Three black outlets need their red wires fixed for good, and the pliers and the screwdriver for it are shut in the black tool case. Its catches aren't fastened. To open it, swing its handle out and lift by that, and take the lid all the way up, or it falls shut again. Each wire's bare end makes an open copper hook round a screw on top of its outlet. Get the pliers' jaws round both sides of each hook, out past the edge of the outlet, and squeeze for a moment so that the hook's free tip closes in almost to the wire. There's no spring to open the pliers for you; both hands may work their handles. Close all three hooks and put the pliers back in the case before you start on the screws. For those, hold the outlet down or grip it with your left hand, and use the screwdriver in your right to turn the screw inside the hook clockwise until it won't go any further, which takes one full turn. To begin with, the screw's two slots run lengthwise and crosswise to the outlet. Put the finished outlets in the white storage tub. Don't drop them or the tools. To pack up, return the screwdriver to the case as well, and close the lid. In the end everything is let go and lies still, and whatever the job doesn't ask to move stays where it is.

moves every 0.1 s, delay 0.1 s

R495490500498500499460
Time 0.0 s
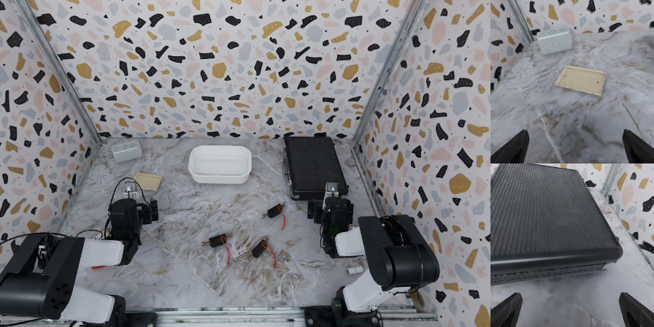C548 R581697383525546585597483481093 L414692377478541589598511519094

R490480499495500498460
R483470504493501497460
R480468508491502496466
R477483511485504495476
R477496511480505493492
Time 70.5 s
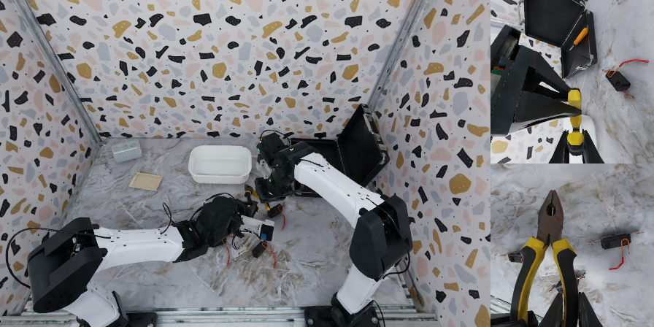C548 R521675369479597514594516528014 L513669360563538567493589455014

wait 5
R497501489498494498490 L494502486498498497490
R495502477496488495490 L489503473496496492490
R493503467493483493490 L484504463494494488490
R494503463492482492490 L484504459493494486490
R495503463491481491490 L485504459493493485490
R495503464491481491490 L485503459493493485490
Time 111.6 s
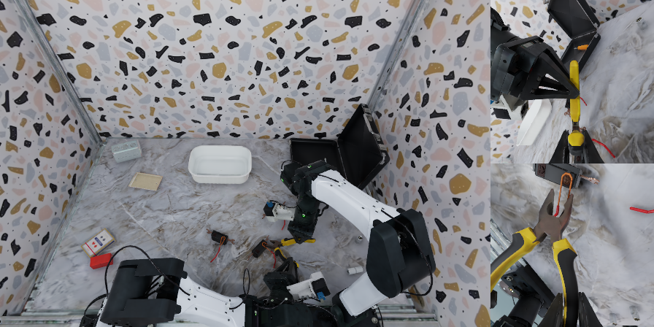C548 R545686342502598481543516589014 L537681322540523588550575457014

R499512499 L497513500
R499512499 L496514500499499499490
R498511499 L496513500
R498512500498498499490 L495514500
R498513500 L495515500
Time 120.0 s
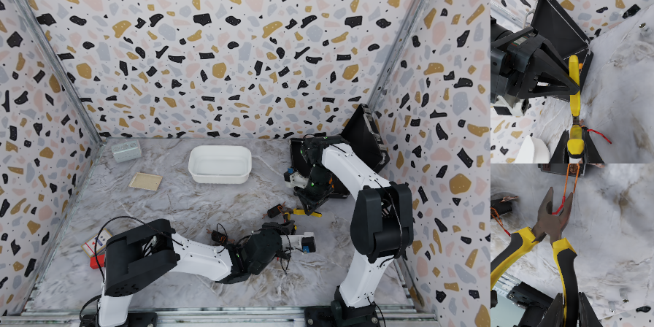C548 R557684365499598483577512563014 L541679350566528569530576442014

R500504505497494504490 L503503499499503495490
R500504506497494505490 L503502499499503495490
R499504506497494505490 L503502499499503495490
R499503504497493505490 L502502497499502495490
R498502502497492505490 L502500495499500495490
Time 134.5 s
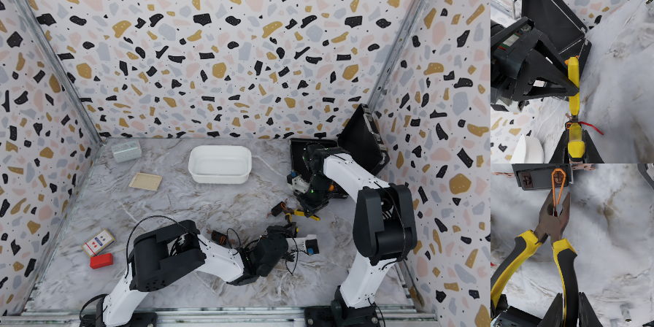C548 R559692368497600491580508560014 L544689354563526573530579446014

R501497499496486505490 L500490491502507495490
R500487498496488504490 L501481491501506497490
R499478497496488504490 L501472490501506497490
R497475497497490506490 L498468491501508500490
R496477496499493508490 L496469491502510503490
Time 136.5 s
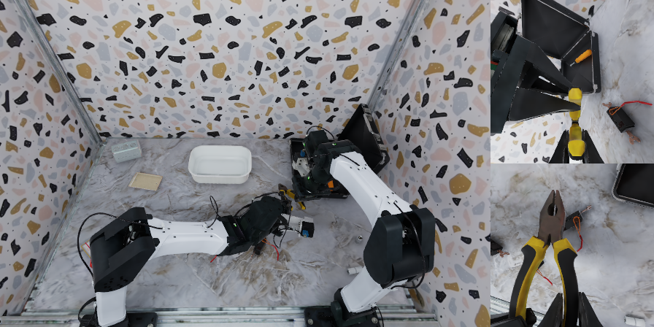C548 R548674370481598512597516520014 L538670361562539568496588453014

R494496501505491501490 L499496496503503503490
R494496501505491501490 L499496496503503502490
R495496502505491501490 L499496496503503502490
R495496502504491501490 L499495496503503502490
R495496501504491500490 L499496496503503501490
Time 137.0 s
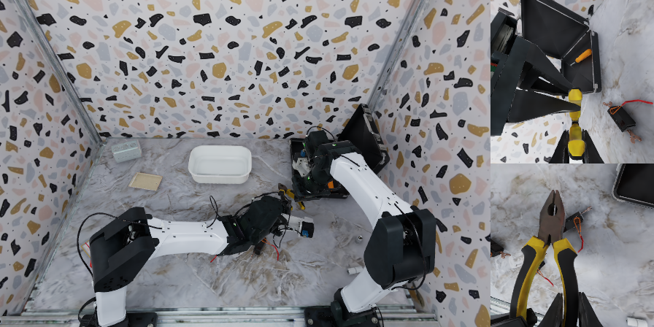C548 R548674370481597513597517520014 L538669361561539569495588454014

R496497501503491500490 L500496496502503501490
R497497500503492500490 L500497495502503501490
R497498500503492500490 L500498495502504501490
R498498499502493499490 L501498494502504501490
R498499499502493499490 L501498494501504501490
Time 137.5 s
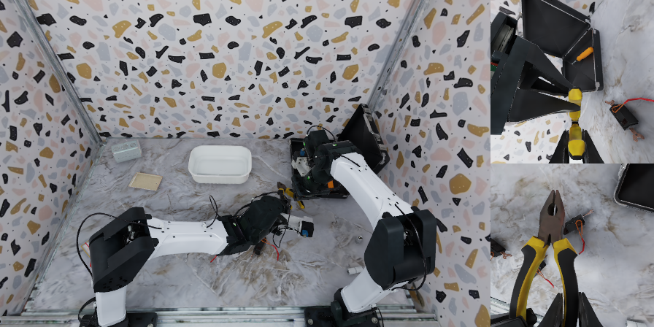C548 R547673370480597514596517521014 L538669362560539570495589455014

R498499499502493499490 L501499494501504501490
R498499499501493499490 L501499494501504501490
R498499499501494499490 L501498494501504501490
R498499499501494499490 L501498494501504501490
R498499499501494499490 L501498494501504501490
R498499499501494499490 L502498494501504500490
R498499498501494499490 L502498494501504500490
R498499498501494499490 L501498494501504500538
R498499499501494499490 L501499494501504501538
R501500500501497498490 L501497495502503500526
R515507511501504494490 L506481497505502495500
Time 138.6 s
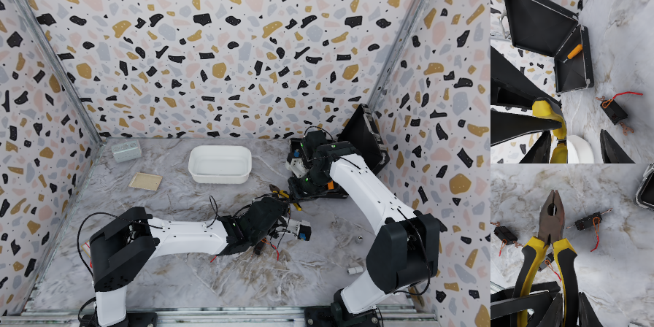C548 R543671367474596512592521533014 L537674361559545567488587452050

R514508511501506494490 L505481498504501494500
R513508511501506495490 L505481499504501494500
R512507511501506495490 L505481499503500494500
R511507511501506495490 L504481500503500494500
R509507511501505495490 L503482501503500494500
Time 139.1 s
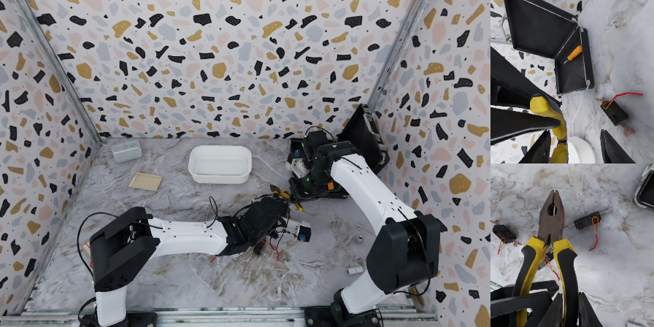C548 R544672367475596512593521531014 L537673361560544567488588453050

R507506508501503496490 L502484502503499495500
R505503505501502497490 L501485501502499496500
R503501502 L500488501502499497500
L499490501
L499493501
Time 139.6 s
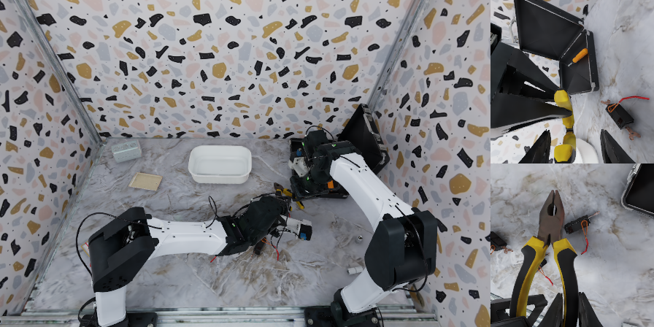C548 R546673370479597514594517529014 L538670361562540567492589455050

R499500498 L499497501
R499500498 L500501500
R499500498 L500502500
L500502500
R499500498
L500502500
hold
L500502500
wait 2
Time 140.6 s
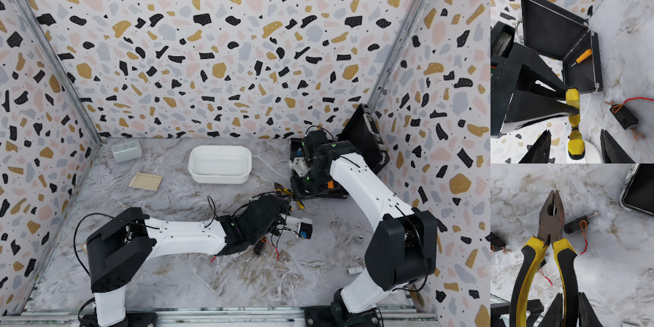C548 R546673370479597514594516528014 L538669361562539568493589456050

hold
L490496490
L481491480
L479490479
R508504512502502499490 L481488486499502497500
R515507525505504498490 L481494494498503496500
R521510536508506498490 L480502497496505496500
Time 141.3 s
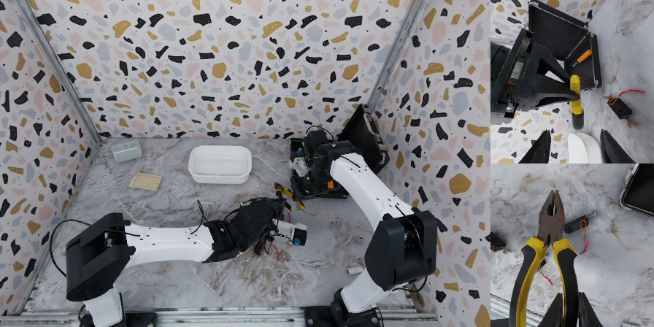C548 R547673371479597515595516527014 L531665354564538567492590457050

R518510535508504497490 L485502499497504496500
R518510538510503497490 L487497505497506492500
R519510541511503496490 L488496507497508490500
R522511546512504496490 L485498509497510489500
R519509539510503496490 L490497507497509490500
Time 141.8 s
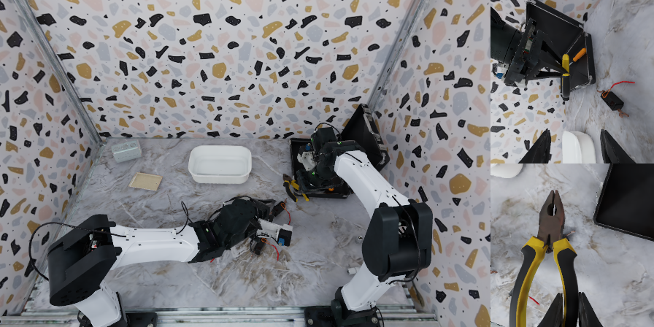C548 R555677382482596524597513520014 L523668357569538562494588453050

R519508541511503496490 L493496507498511489500
R520506544513503496490 L493497509497513487500
R524507550514504495490 L488500514497515486500
R520504544513503495490 L492500510497513488500
R520502546513503495490 L495501508497514488500
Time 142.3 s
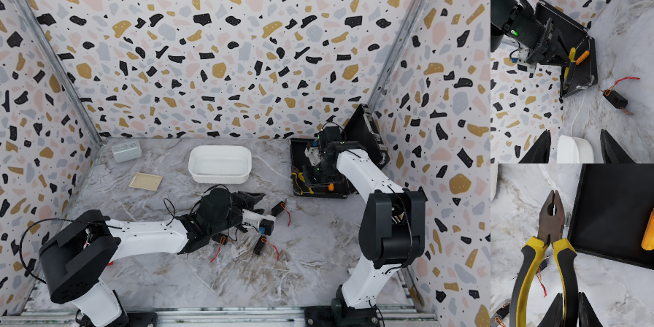C548 R563683393487594532599508514014 L516668364578531554500587450050

R521500549514504495490 L496507507496516488500
R525501555516505495490 L492515510494517488500
R522500546514504496490 L491516509494513491500
R521504545514504495490 L491513508494515490500
R521505547514504495490 L490510508495518488500
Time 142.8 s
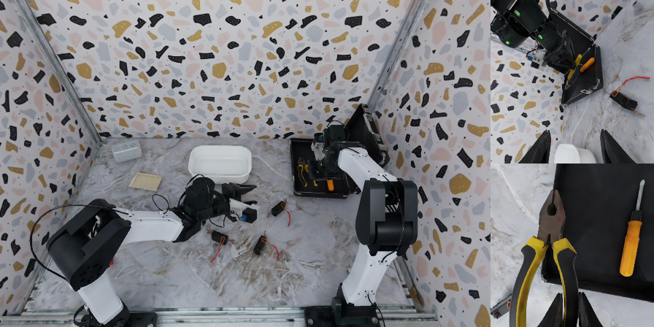C548 R570687404492591540599505509014 L512670370588522543505585447050

R521506548515504495490 L489512509494518488500
R521513546514504495490 L483513517494519486500
R521518543514504495490 L483508518494521483500
R515513536513503496490 L489501512497518485500
R512518528510502496490 L494498501498514490500
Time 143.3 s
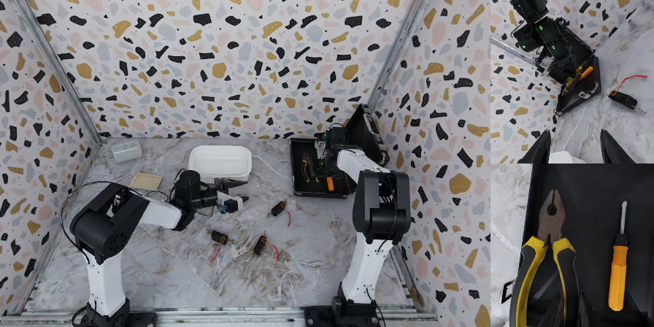C548 R575695416497587549600501504014 L504676380596509527509579439050

R509520520508501497490 L501494492499511494500
R508520517507501497490 L504495492500508497500
R507521514506501497490 L502501496498505499500
R507518513506501497490 L502504498498503500500
R506514513506501497490 L501505500498502500500
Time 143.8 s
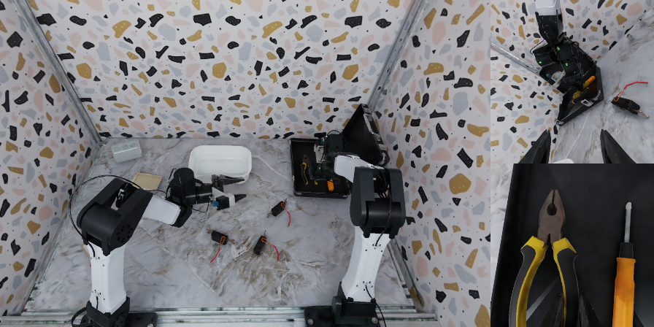C548 R576703418497586551600501504014 L504673378598504520509579440050

R506511513506501497490 L501506501
R506508512506501497490 L500506501
R506508511505501497490 L499504501
R506509510505501498490
R505511510504501498490
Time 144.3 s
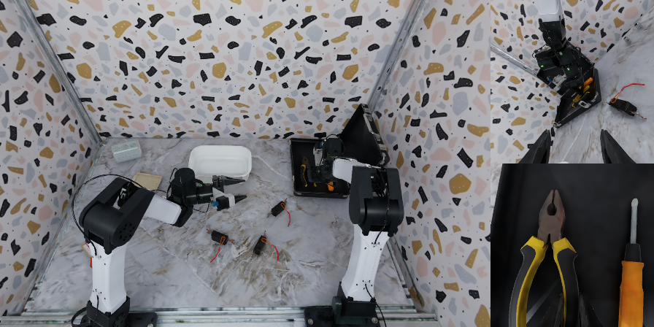C548 R576706419498585552600500504014 L504674378598504518508578438050

R505512509504501498490
R505509509504501498490
R505506508504501498490
R505503509504501498490
R505502509504501498490
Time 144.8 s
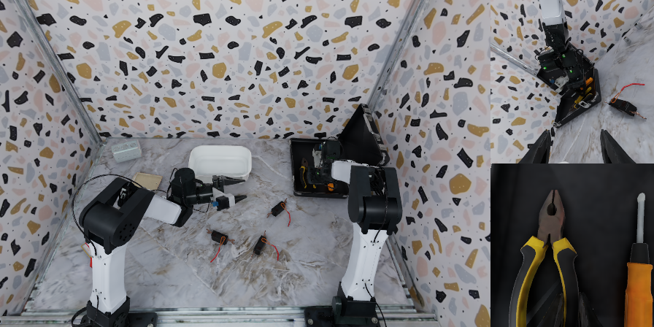C548 R576708419498585552600500504014 L504674378598504518508578438050

R506502508504501498490
R506502508504501498490
R505502507503501498490
R504502505502501498490
R502501503
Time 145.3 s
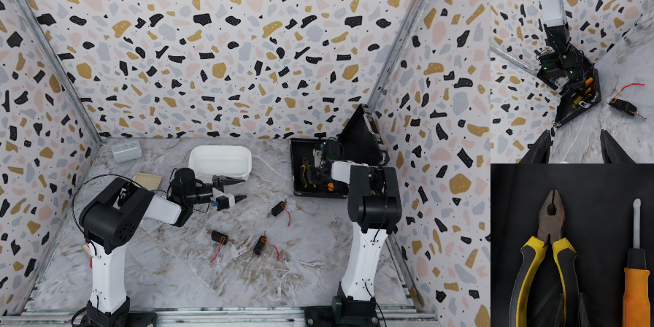C548 R577708420499584555600500503014 L504674378598504518508578438050

hold
hold
hold
hold
R500501499500499500518
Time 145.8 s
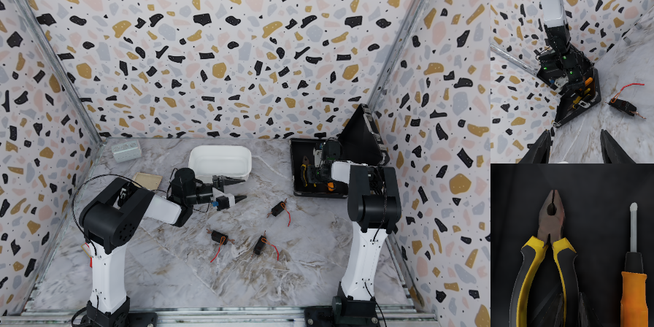C548 R578708421500583555600499503014 L504675378598504518508578438050

R500501499500499500518
R500501499499499500515
R500503496
R500504495
R500504495
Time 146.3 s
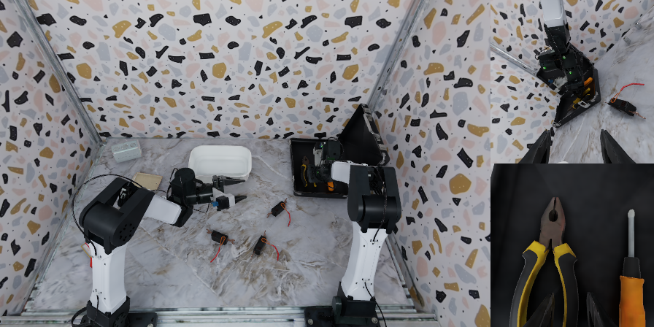C548 R578708422500582557600498503030 L504675378598504518508578438050

R500503495
R500503496
R500490500502500500500
R500478503505500500500
R505471503508501499500
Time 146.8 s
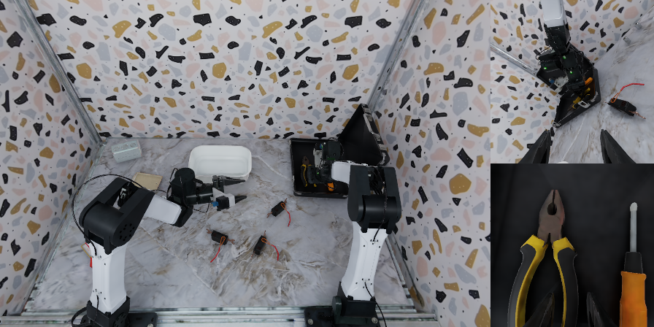C548 R578708421500583555600498503030 L504675378598504518508578438050

R511465502511503498500
R518466499514504496500
R522470499515505495500
R522475500515505495500
R519477503514504495500
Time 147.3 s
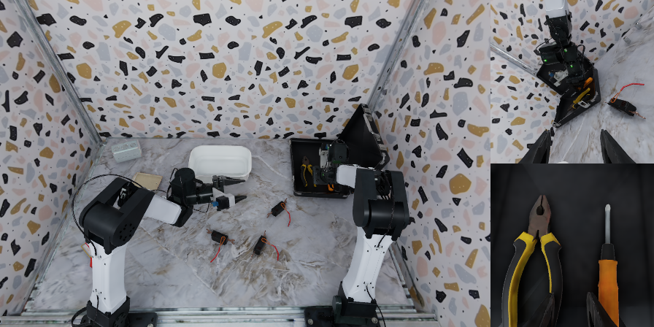C548 R584705417504579561600495499030 L504675378598504518508578438050

R515476505513503496500
R512474506513502496500
R511474506512502497500
R511476505511502497500
R511477505511503497500
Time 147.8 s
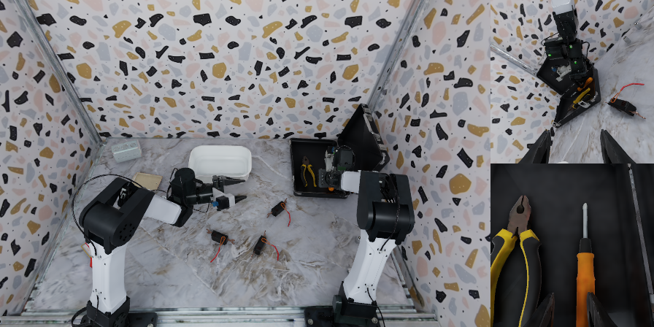C548 R588704416508575565600493495030 L504675378598504518508578438050

R510478503511503496500
R507478504510502497500
R505477506509501498500
R503477507508501498500
R502478507508500498500
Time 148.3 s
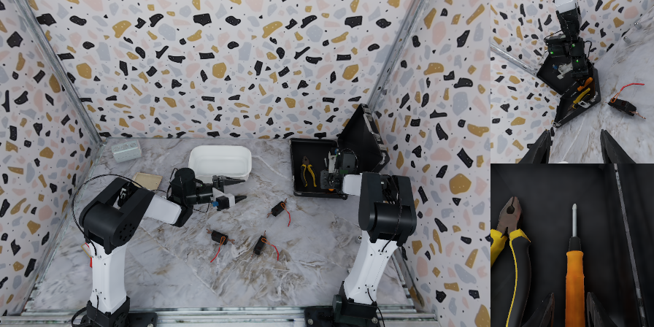C548 R591704415511573567599491493030 L504675378598504518508578438050

R501478506507500498500
R501478506507500499500
R501481505506501499500
R501489503504501499500
R500498501
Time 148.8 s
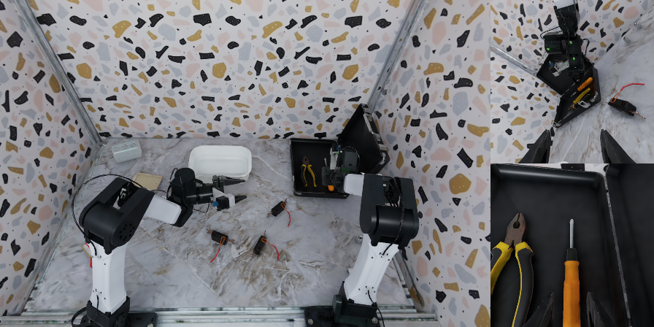C548 R591697417512568572599490493030 L504675378598504518508578438050

R499503499
R499504499
R499503499
R500503499
R500503499
R500503499
R499503499
R499502499
R500502500
hold
R501509503
R501516506500499501500
R501517506
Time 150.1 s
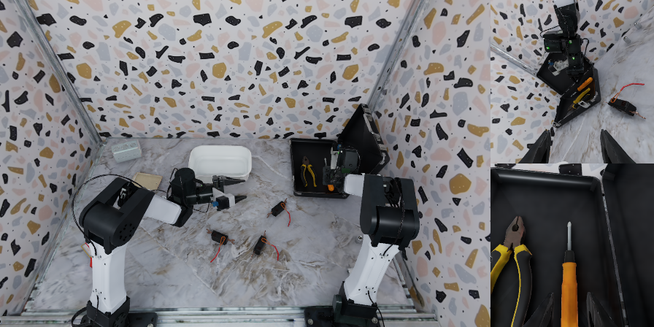C548 R592698417513568572599489492030 L504675378598504518508578438050

R500520507
R500516507
R500514508
R500511507
R500510507
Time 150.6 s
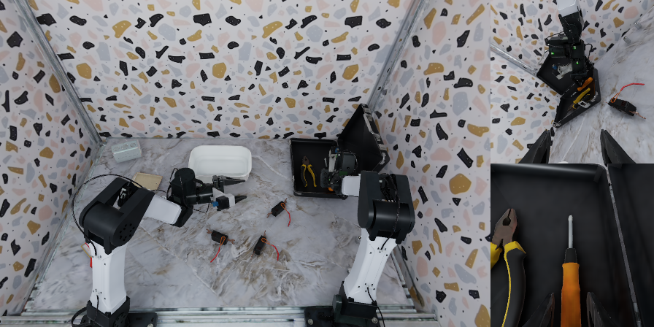C548 R592704418513569571599490492030 L504675378598504518508578438050

R500510507
R500511507
R500512507
R500509507
R500506506
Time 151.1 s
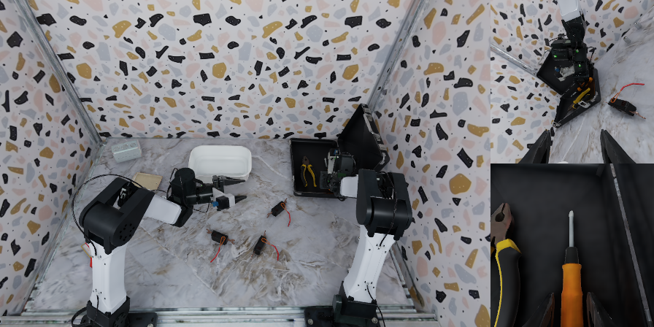C548 R592708419513569571599490492030 L504675378598504518508578438050

R500503506
R500502506
R500502505
R500502505
R500502505
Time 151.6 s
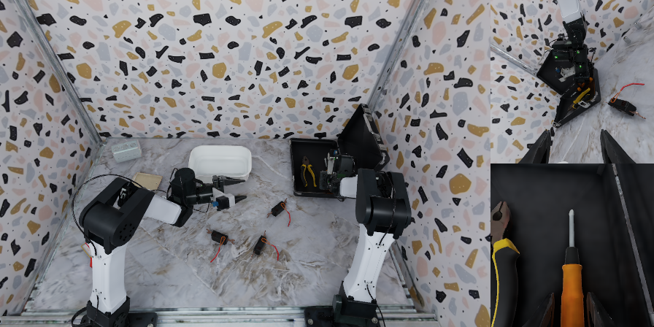C548 R592708420513569571599490492030 L504675378598504518508578438050

R500499504
R500499503
hold
hold
R500500500500499500470
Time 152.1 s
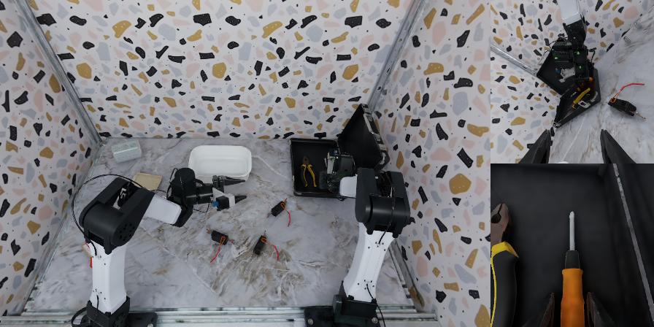C548 R592708421512568572599490493030 L504675378598504518508578438050

R500500500499500500470
R500500499499500499481
R500500499499500499481
R500501499499500499481
hold
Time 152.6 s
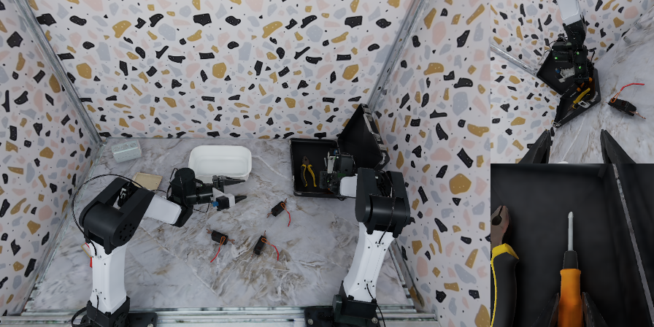C548 R592708421512568572599491493020 L504675378598504518508578438050

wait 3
R500484501503500499490
R501469504507500499490
R495455500507499499490
R488442496507498500490
R478438488505496501490
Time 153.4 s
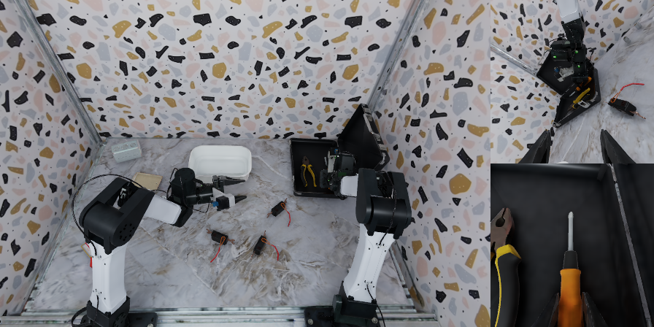C548 R592702421512567573599490493020 L504675378598505518508578438050

R468444480500494501490
R463462472494493503490
R463477467489493503490
R466485466487494504490
R465485466487494504490
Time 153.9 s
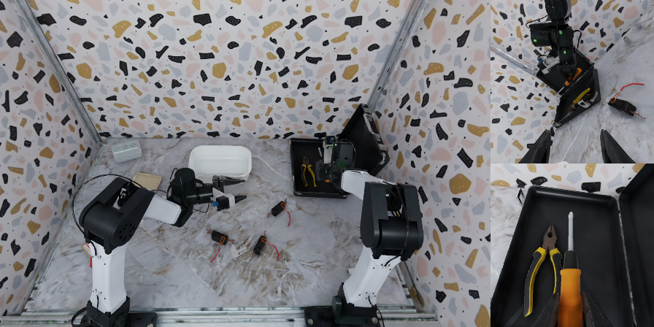C548 R579687413505571571599490503020 L504675378598505518508578438050

R464481467488494505490
R462478466488494505490
R462477466488494506490
R463478464487494506490
R463480462487495506490
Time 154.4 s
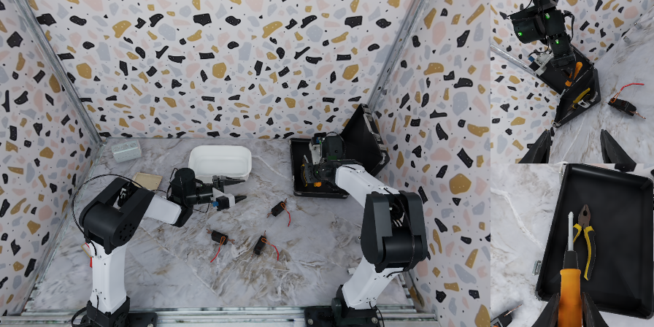C548 R565682404496581559599494514020 L504675378598505518508578438050

R464481461486495506490
R463482461486495505490
R464481461486495505490
R465481460486495505490
R465480459486495506490
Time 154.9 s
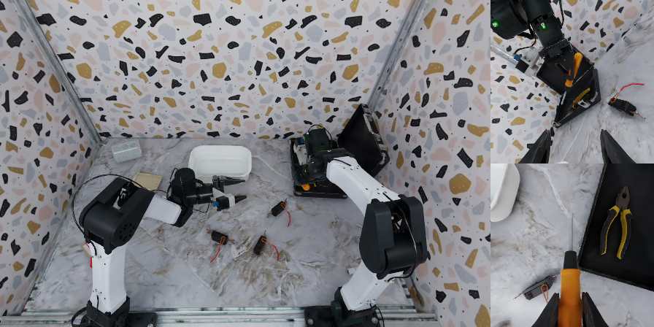C548 R550677393489589544597500524020 L504675378598505518508578438050

R466480459486496506490
R466480458486496506490
R466481458485496505490
R469484460485496505490
R478489467487498504490
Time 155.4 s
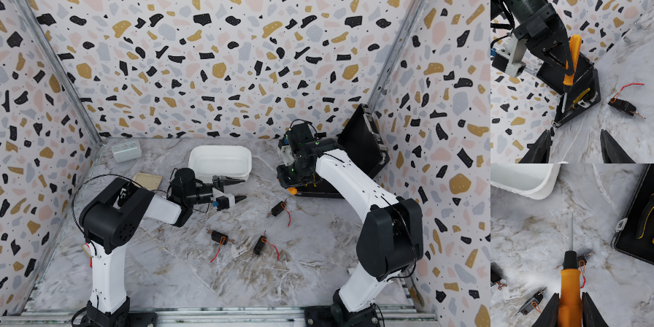C548 R536670382481593530594508532020 L504675378598505518508578438050

R482495471487499503490
R485499473488499502490
R484498476489499502490
R485497478490499502490
R488497481491499502490
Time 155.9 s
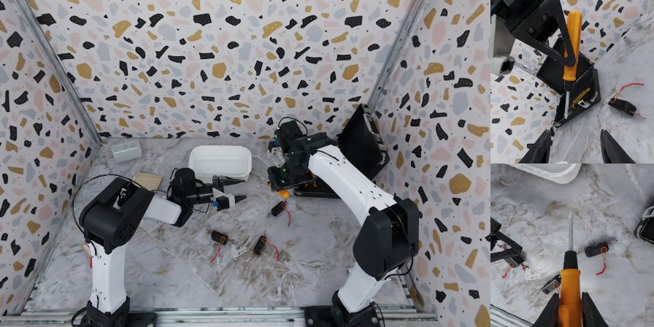C548 R529667375479596520593513535020 L504675378598505518508578438050

R490498483492500502490
R491499484493500502490
R491498485493500502490
R491498485493500502490
R491497486493500502490
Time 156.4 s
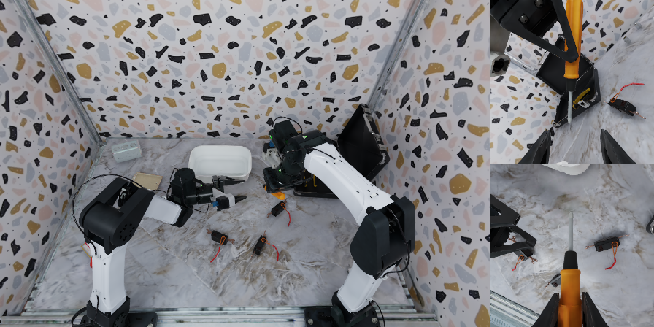C548 R526666373477596516592516536020 L504675378598505518508578438050

R494499487494500501490
R496500489495500501490
R497501490496501501490
R498500491496501501490
R498500492496501501490
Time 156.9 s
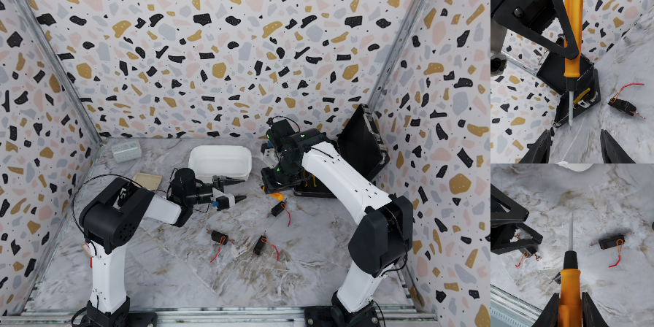C548 R525666372477596514592517536020 L504675378598505518508578438050

R498500492496501501490
R498500493497500501490
R498500495
R499500498
hold
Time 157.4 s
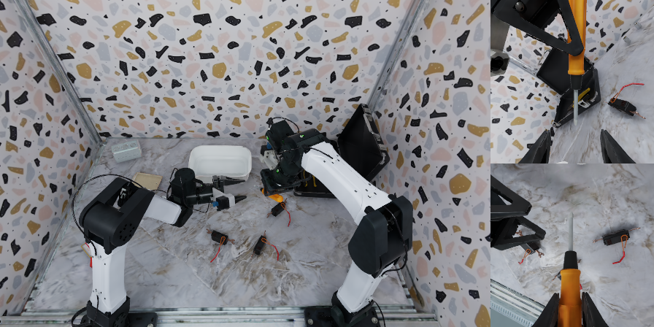C548 R524666370476597511592519535020 L504675378598505518508578438050

hold
hold
hold
L508500500500500500485
L516500501500500500485
L520500502500500500493
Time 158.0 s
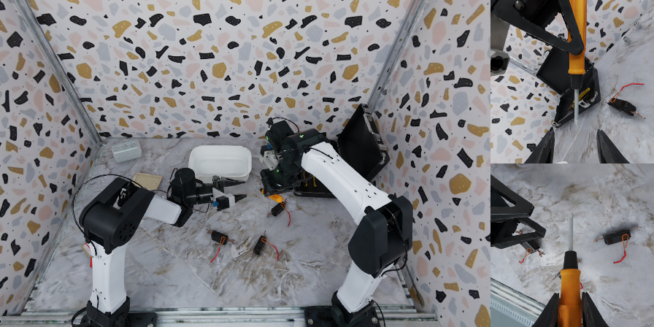C548 R524666369476597510592519535020 L505676378598505518508578438036

L522497503
L518494505
L512494506
L510494506
L510495505
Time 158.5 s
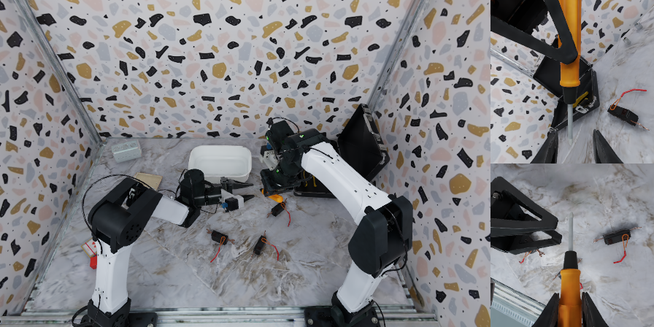C548 R524666369476597510592519535020 L511676378598505518507578438036

L512495504
L513495503
L513495503
L510495504
L507495504
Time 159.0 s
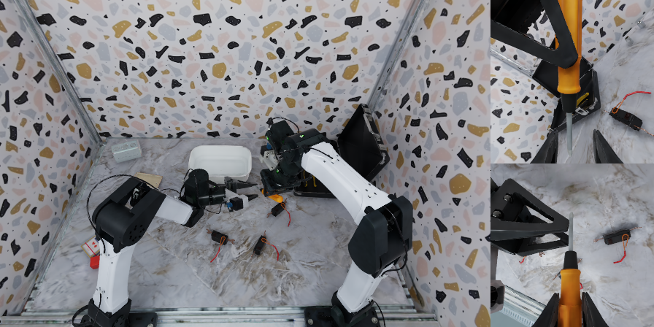C548 R524666369476597510592519535020 L514676378598506518507578438036

L504494504
L504494503
L504494503
L503495502
L502498500
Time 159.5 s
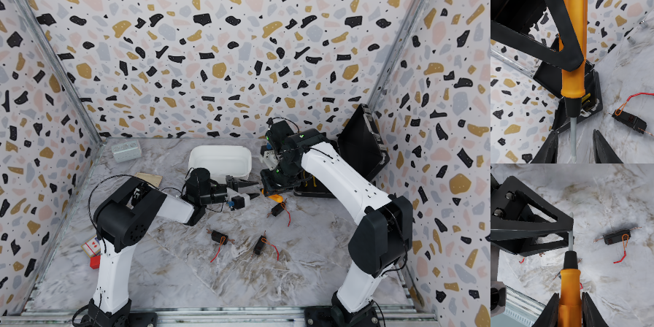C548 R524666369476597510592519535020 L515675379598505518508579439036

hold
hold
hold
L500499500500500500465
L500499500500500500465
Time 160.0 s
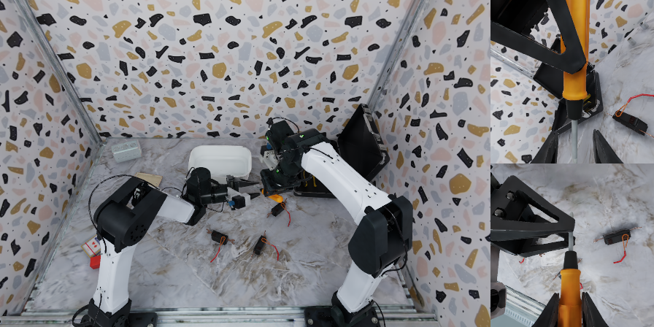C548 R524666369476597510592519535020 L515675379598505518507578438014

L500499500500500500486
hold
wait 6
R500499500501500500527
R500499500501500500527
R500500500500500500521
